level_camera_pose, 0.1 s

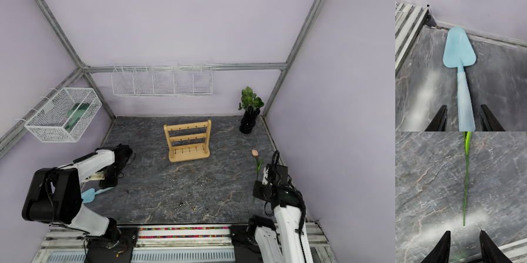R 287 684 212, 12 93 36, 95 1 -33, 40. L -463 713 257, -64 74 -20, -29 0 96, 36. Camera 791, 0 77 64, 100 0 0
R572671303512593536595501467040 L384678314436574480471500596036

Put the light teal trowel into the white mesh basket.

R572671303512593536595501468040 L383681314436574481471500596057
